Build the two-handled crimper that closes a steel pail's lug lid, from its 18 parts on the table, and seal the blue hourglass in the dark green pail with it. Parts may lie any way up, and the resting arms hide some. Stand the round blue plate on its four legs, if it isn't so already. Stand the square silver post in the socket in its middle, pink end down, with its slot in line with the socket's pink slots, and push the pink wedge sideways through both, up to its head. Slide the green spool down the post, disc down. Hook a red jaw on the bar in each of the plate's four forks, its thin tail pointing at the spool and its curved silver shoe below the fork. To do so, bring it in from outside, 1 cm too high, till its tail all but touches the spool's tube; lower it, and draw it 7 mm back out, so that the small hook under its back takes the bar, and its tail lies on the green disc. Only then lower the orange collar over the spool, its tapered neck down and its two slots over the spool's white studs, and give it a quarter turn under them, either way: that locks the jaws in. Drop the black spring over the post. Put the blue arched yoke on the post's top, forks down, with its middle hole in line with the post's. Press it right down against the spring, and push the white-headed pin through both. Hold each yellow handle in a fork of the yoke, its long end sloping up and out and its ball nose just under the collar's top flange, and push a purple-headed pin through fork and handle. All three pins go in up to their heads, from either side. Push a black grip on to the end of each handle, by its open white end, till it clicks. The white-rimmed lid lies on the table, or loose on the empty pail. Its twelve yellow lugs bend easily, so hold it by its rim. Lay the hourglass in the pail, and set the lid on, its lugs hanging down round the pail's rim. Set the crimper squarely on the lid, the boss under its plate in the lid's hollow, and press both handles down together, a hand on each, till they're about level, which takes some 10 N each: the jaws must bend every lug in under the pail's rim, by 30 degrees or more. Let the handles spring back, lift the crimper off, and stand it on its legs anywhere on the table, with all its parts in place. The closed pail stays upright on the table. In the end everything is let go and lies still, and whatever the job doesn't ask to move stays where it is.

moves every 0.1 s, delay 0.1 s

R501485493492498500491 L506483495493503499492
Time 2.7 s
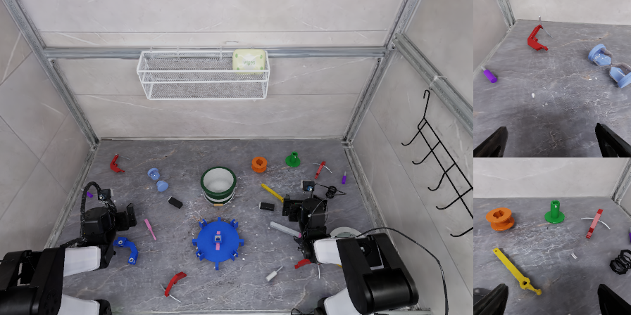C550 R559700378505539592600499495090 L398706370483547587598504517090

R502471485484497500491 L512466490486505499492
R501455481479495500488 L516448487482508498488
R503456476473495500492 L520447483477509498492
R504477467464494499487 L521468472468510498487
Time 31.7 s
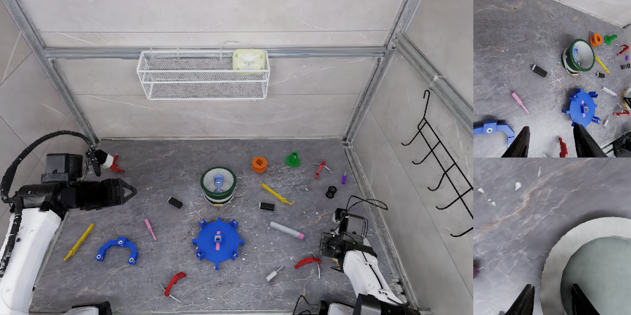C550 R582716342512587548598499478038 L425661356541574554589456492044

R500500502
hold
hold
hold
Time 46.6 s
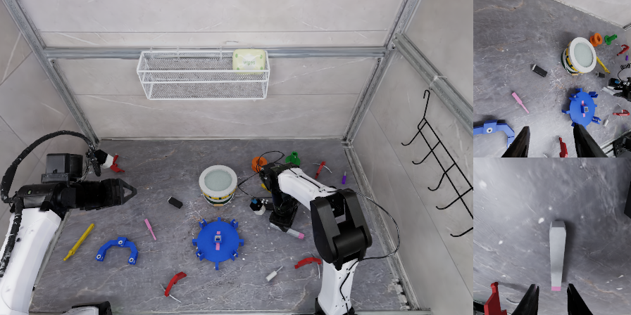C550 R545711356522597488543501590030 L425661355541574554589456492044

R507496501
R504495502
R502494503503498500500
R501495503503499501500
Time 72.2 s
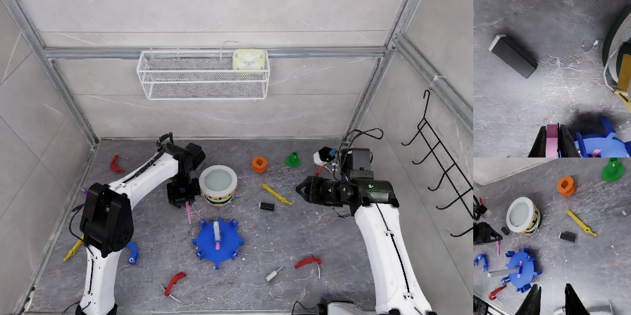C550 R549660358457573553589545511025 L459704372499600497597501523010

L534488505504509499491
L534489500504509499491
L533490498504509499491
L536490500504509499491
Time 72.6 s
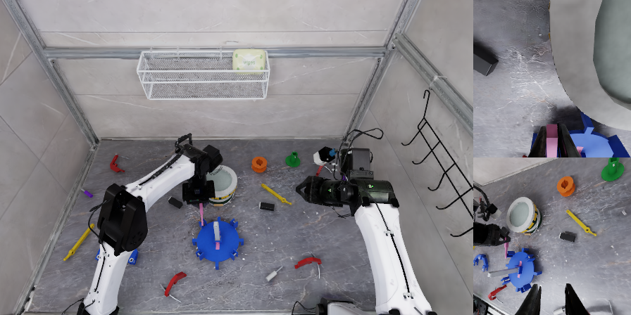C550 R549660358457573553589545511025 L471705371499600497599501513010

L533490501504508499491
L525497501504507499491
L515500501503505499491
L511500504504503499491
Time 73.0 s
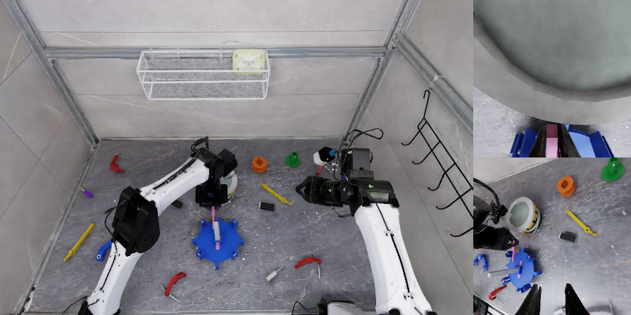C550 R549660358457573553589545511025 L481707369499600497600501505010

L509502506504503498491
L509503506504502498491
L510502506504503498491
L511500506505503498491
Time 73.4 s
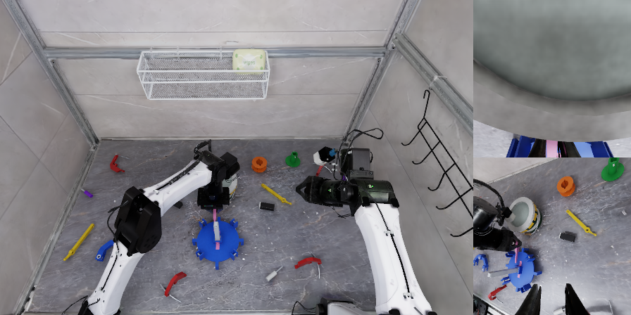C550 R549660358457573553589545511025 L482710368499600497600502503010

L511499506505503498491
L510499506505503498491
L509498507505502498491
L507496507504502498491
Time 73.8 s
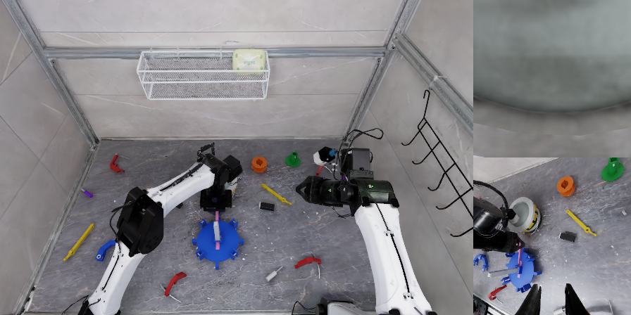C550 R549660358457573553589545511025 L484712368499600497600501502010

L506496506504502499491
L506496506504501499491
L506496506504501499491
L506496506504501499491
L506496506504501499491
L506496506503501498491
L505496506503501498491
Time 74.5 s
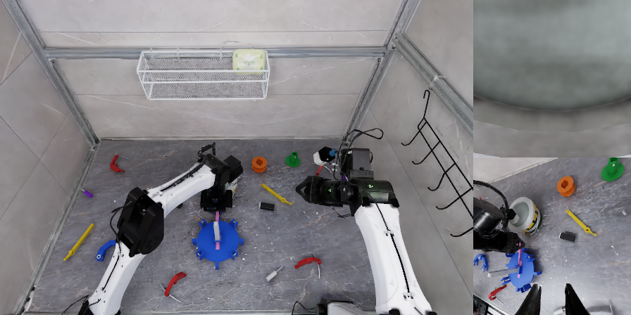C550 R549660358457573553589545511025 L485712368498600498600502501010

L502497505
L500497504
L499497503
L499497503
L499497503
L499497502
L500497502
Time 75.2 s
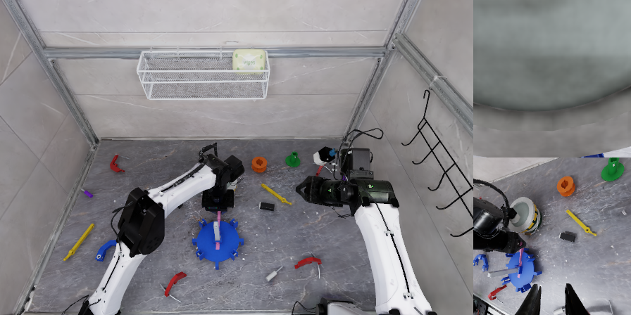C550 R549660358457573553589545511025 L486712368500600500600500500010

L499498500
L499498500
L499498500
L499498500
L499498500
L499498500
L499498500
L499498500
L499498500
L499498497499500500491
L498497494
L498497491498500500491
L498497492
L498498493
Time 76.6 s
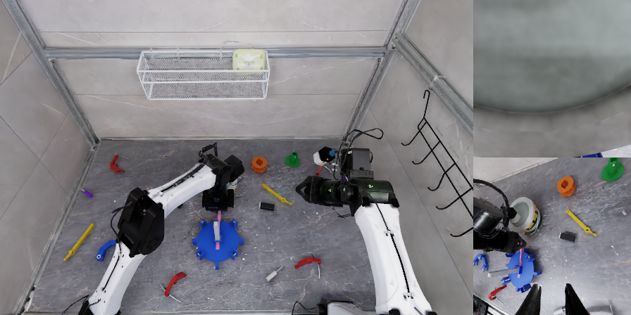C550 R549660358457573553589545511025 L486712369500600500600500500010

L499498493
L499498493
L499498493
L498497494
L498498494
L499498495
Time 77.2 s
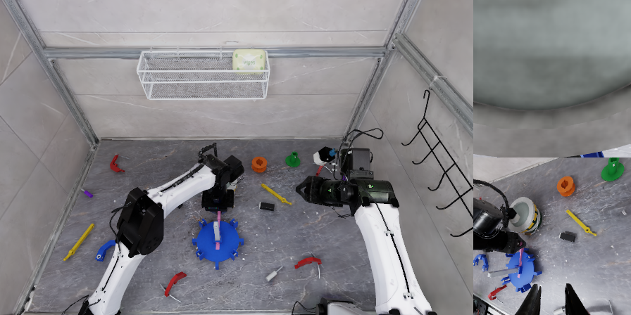C550 R549660358457573553589545511025 L486712368500600500600500500010

L500498496
L501497497
L501498498
L501498498
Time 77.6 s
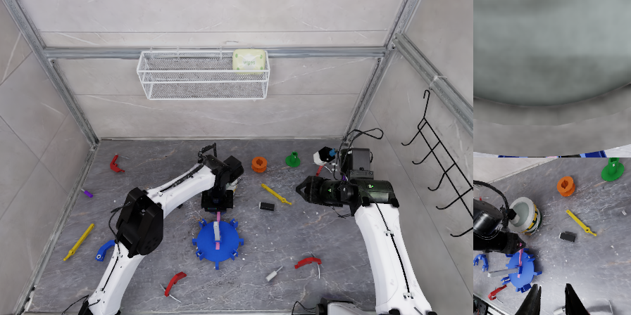C550 R549660358457573553589545511025 L486712368500600499600500500010

L501497499
L501498500
L501498500
hold
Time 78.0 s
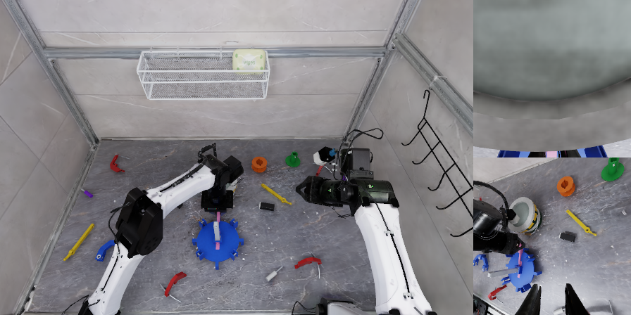C550 R549660358457573553589545511025 L486712367500600499600500500010

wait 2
L501500498
L500500495
L500500492
L501501492
L502502493500500500492
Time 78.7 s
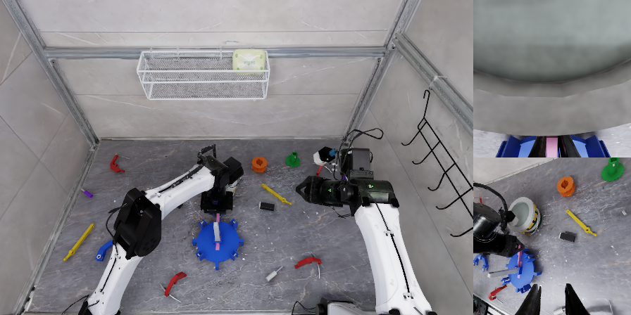C550 R549660358457573553589545511025 L485711365500600499600500500010

L502503492
L502504494
L500504497
L500503501
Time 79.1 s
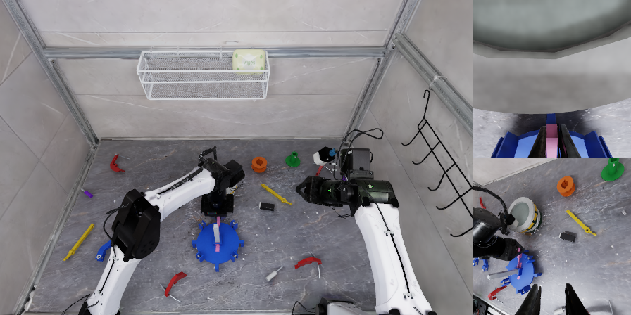C550 R549660358457573553589545511025 L486711362499600498600501499010

L500503502
L500503502
L500502502
L500502502
L500501502
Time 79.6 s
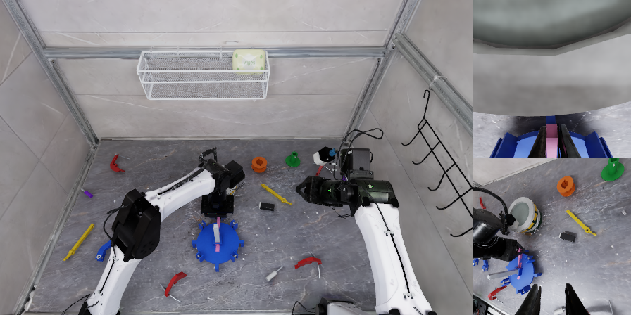C550 R549660358457573553589545511025 L486711362499600498600501499010

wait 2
L500499500
L499498500501499500492
L499499499
L500500500
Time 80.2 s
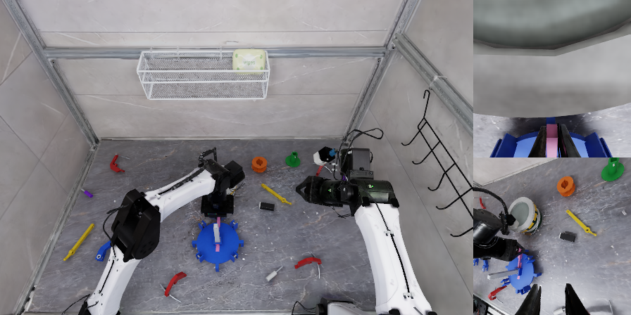C550 R549660358457573553589545511025 L486711362500600498600500500010

L500501500
L499502500
L498501500
L497499500
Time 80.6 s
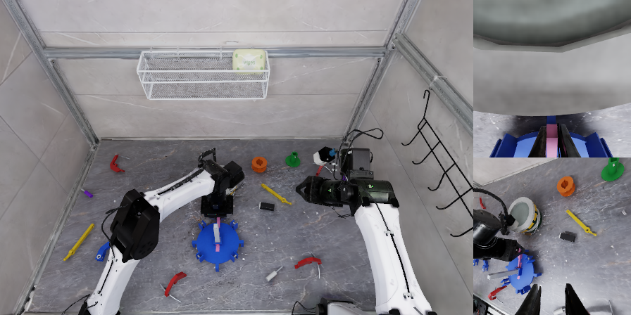C550 R549660358457573553589545511025 L486712362500600499600500500010

L498498500
L499498499
L501499499
L501500499
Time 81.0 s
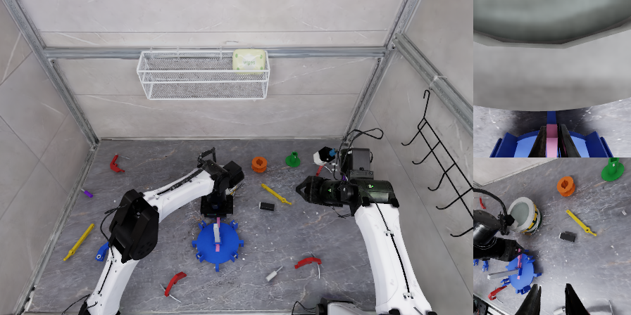C550 R549660358457573553589545511025 L486711362500600499600500501010

L500500499
L499500499
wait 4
L499500491
L499500485
L500500485
L501501486499500501492
L501501490
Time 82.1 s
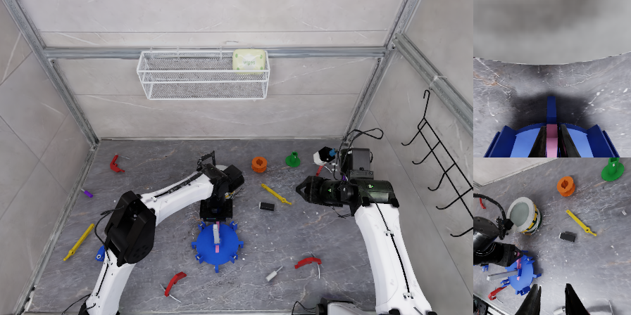C550 R549660358457573553589545511025 L485711358500600499600500500010

L500501491
L500500491
L501500491
L501500491
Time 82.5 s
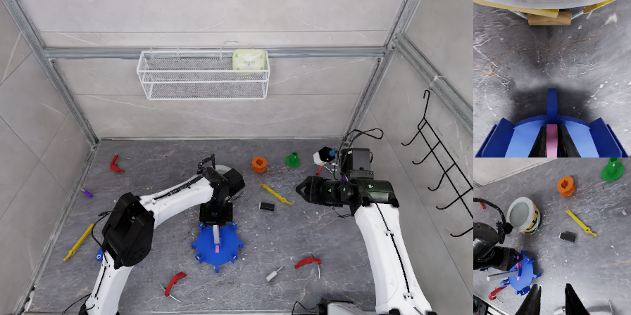C550 R549660358457573553589545511025 L485711355500600499600500501010

L501500492
L501500495
L501500498
hold
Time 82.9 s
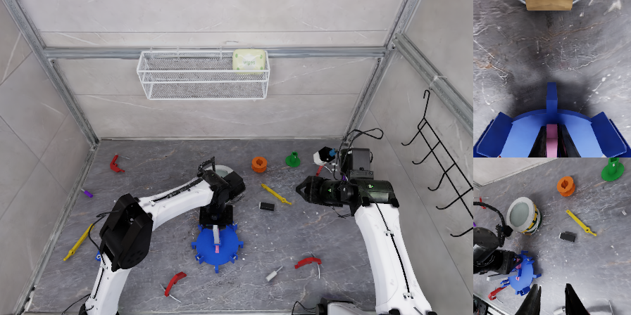C550 R549660358457573553589545511025 L485711353499600498600501501010

hold
L501500496
L500501493499500499492
L500501494
L500501496
L501500498
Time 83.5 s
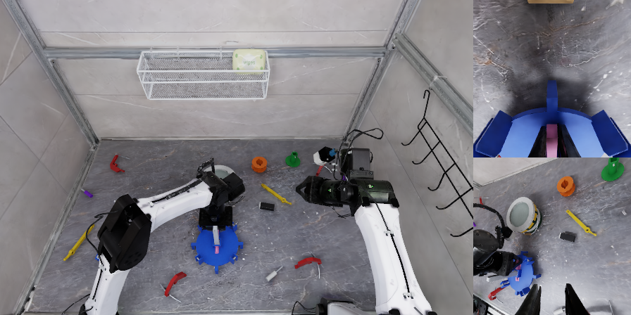C550 R549660358457573553589545511025 L485711352500600499600500501010

L501501498
L501501498
L501501497
L501501498
L501501498
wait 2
R503508513501501498500 L500500499499500500514
R506516525502501496500 L500501499499500501511
R508522535503502494500 L499500499500500501508
R509523540504502492500 L498490501
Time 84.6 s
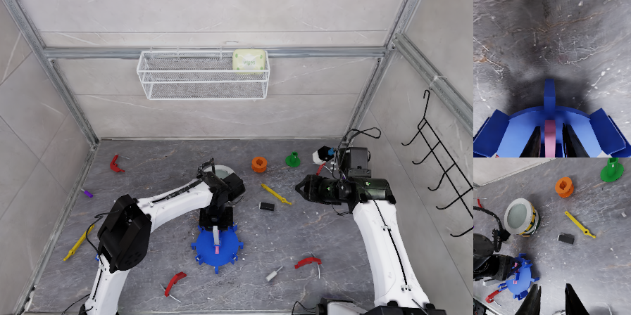C550 R549663361457574552589544510025 L486711351501600497600499501020

R510520542506502491500 L497480502
R510517542508502490500 L498472504
R509518543508501490506 L497466505
R508518543508501489506 L494464504
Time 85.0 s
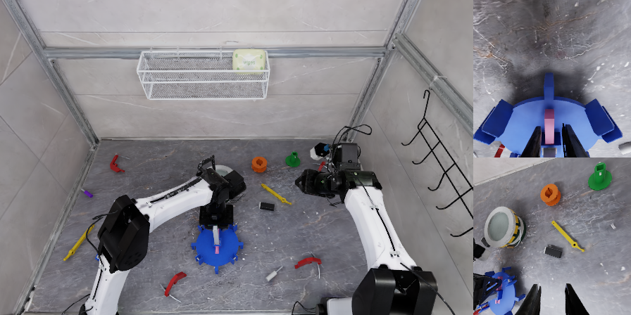C550 R552672373464576554592539508027 L486707351501600497600499501020

R509518543508501490500 L492465503501499500500
R508516543508501490500 L480467503504499498500
R509514543509501490500 L468469503508499495500
R508513544509501489500 L457471505510499493500
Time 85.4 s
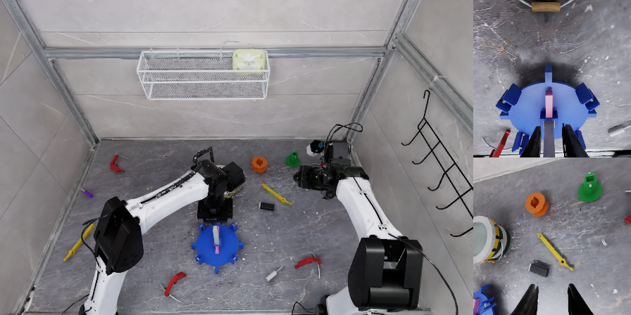C550 R555681384470577556594532507031 L484697350503600499600497501020

R506503535509500491500 L469479509510499494500
R506501537509500491500 L475482514511500493500
R506500540510501491500 L475487515512502493500
R507505545510501490500 L466486512513502493500
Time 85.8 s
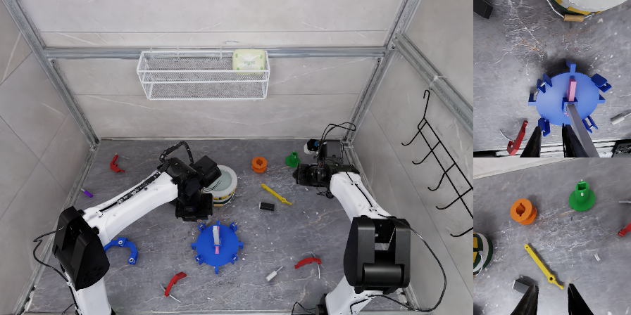C550 R557687392476577559596526507031 L472689349509599507599491504020

R505505535508501492500 L474485514512501493500
R506505535508501492506 L476480515513502492500
R506503539509501491506 L476482514513502492500
R507506546509501490500 L468483512513502492500
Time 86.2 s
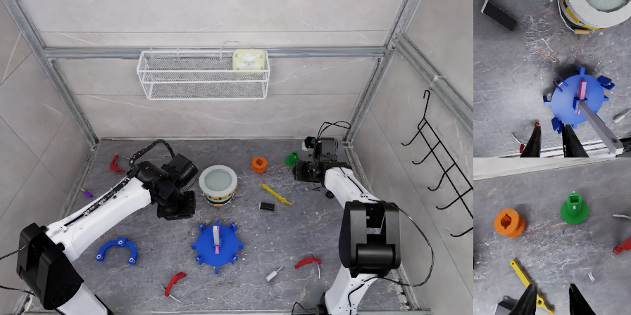C550 R559693401481577561598520506035 L462683350516597517599483504020

R504504536507500492500 L475485512511502493500
R505505535507500492500 L477482513513503492500
R506505537508500491500 L476482513513503492500
R506508544509501490500 L468481513514502491500
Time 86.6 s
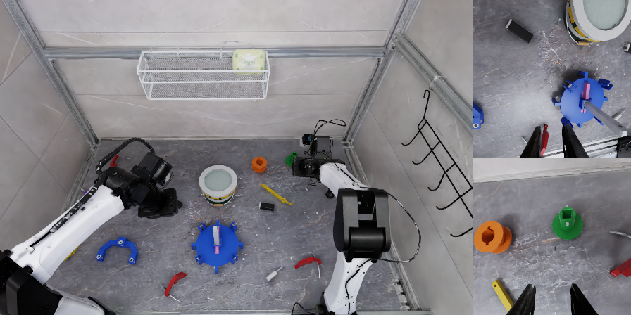C550 R560698411486576564599514506036 L452678351523594526597476503020

R504506535507501492500 L477482513512503493500
R504507534506501492505 L478481513513504493500
R505505537507501491505 L477481512513504493500
R506507542508501491500 L471481512513503492500
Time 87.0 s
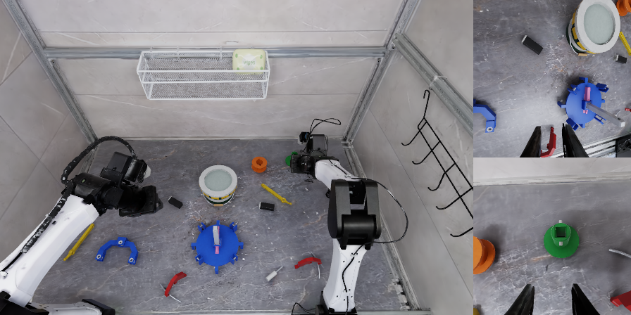C550 R562703420490574566599509505039 L442672352529589536595468502020

R504507533507501492500 L477482511513503494500
R502502521505500494500 L483483511512505494500
R500495513504500495500 L487487511511506495500
R499489512505500496500 L485488512510505495500
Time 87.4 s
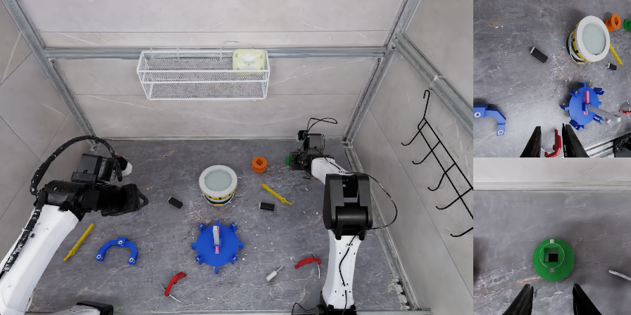C550 R564708427494573568600504504041 L433667352534583544592462501020

R498490511505500497500 L487488511510504496500
R498493509504500497500 L491489510509504497500
R498493509503499497500 L493490509508504497500
R498494508503499498500 L494491509508504498500
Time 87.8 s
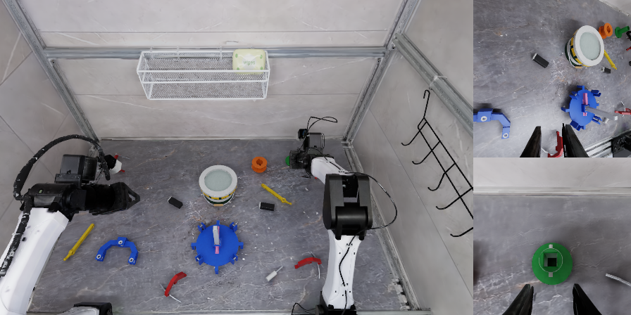C550 R564706428495572570600502504041 L428665353538579548591458499020

R499497505 L493492509508503498500
L493491509508503498500
R501503499 L492491509507503498500
R500504499 L494493510506503499500
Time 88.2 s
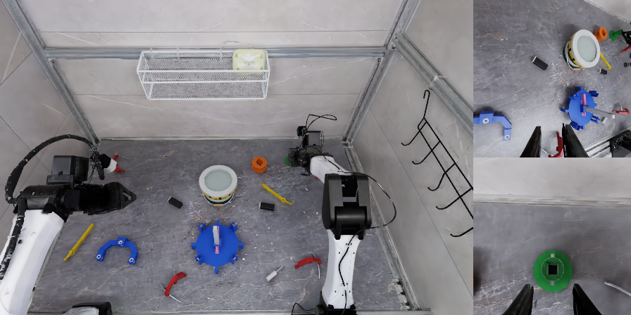C550 R563705430496570572600501505041 L426663353540577550590456497020

R500503499 L497494509506503500500
R500502499 L499495509505503500500
L499495509505502500500
L498496509505502500500
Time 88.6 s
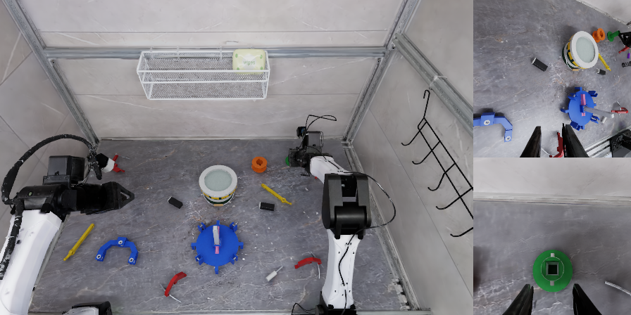C550 R563705430496570571600501505041 L425663353541576551589455496020

L498496509505501500500
L498496509504501500500
L499497507503501500500
L499499505
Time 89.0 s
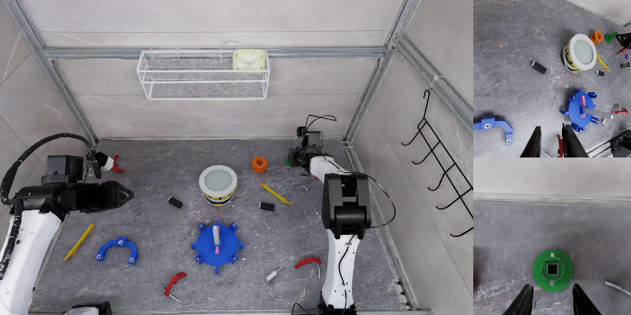C550 R563705430496570571600501505041 L425662354542574552589455493020

L500500504
L500501503
hold
hold
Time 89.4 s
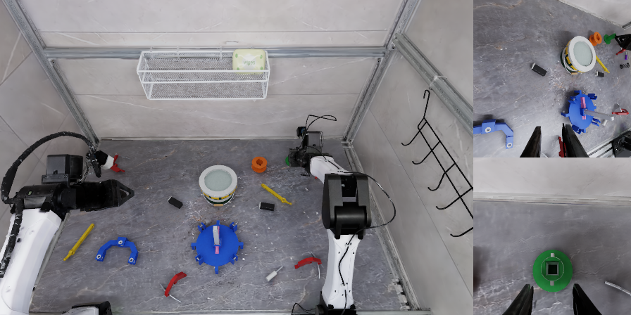C550 R563705430496570571600501505041 L425662355542574553589455492020

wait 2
R500506504
R499511509
R499514512
R499511514
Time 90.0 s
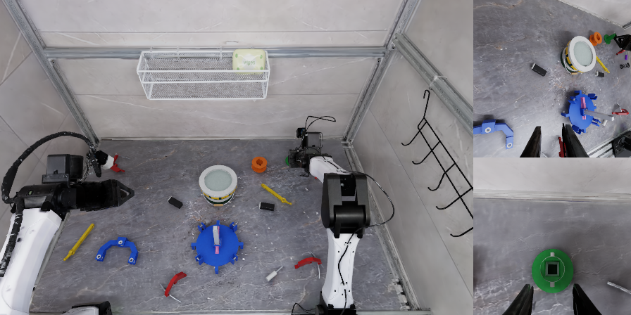C550 R563708430496571570600501505041 L425662355542574553589455492020

R499503513
R498497514504499499500
R498495514504499499500
R498497514503499499500
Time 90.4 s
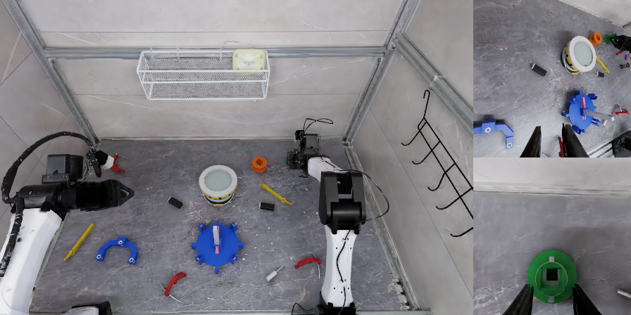C550 R563713432496572569600501505041 L425662355542574553589455492020

R498500513
R498500511
R498499508
R498496506
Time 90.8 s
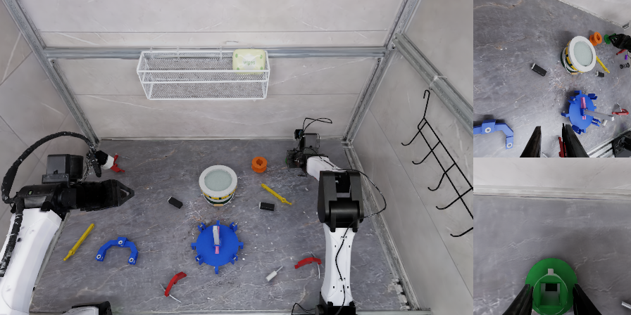C550 R563714435496572570600501505041 L425662355542574553589455492020

R498494506
R498494506
R498496505
R498499502
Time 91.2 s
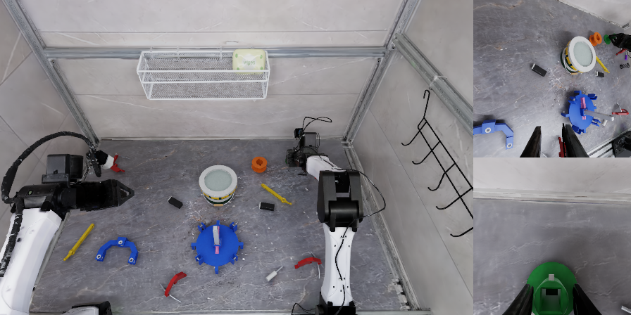C550 R563713436496571571600500506041 L425662355542574553589455492020

hold
hold
hold
hold
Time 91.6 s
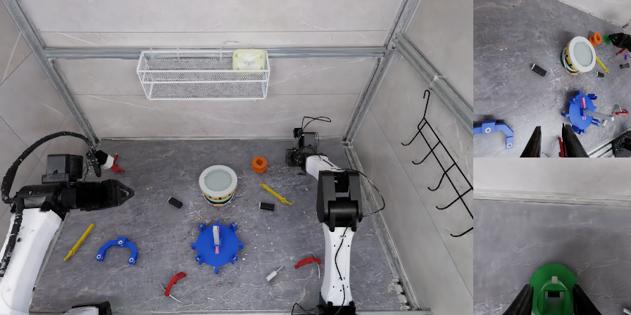C550 R562713436496571571600500506041 L425662355542574553589455492020

hold
R501500500500500500495
R501500500500500500495
R501500500500500500495
R501500500500500501495
R501500500500500501495
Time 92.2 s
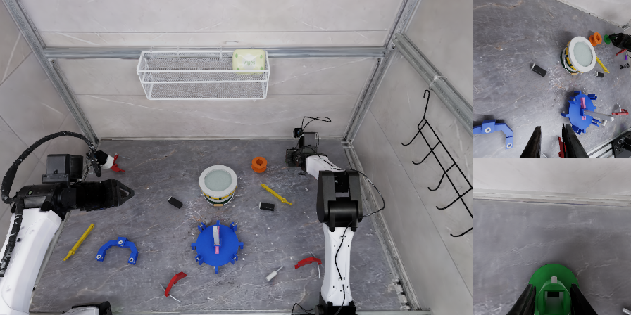C550 R562713436496571571600500506035 L425662355542574553589455492020

R500500500500500501495
R501500500500501500495
R501500500500501500495
R501500500500501500495
